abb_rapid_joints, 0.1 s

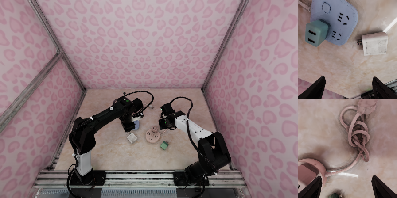R joints 24 88 59 -42 5 13, 313 -181 88, 34 6 -94, 17 -98 0, 77. L joints -42 113 100 -83 -10 18, 284 97 127, 4 21 -98, -85 -50 -14, 77. Camera -114 -64 891, 64 1 -77, 0 -100 -1
T_ROB_R: MoveAbsJ [24.3,88.0,59.2,-41.6,5.3,13.5], vmax, fine, tool0;
T_ROB_R: g_MoveTo 77.2;
T_ROB_L: MoveAbsJ [-41.7,112.9,100.4,-83.2,-10.2,17.5], vmax, fine, tool0;
T_ROB_L: g_MoveTo 76.9;

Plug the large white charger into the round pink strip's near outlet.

T_ROB_R: g_MoveTo 77.4;
T_ROB_L: MoveAbsJ [-45.3,112.0,97.3,-80.8,-12.8,27.9], vmax, fine, tool0;
T_ROB_L: g_MoveTo 77.4;
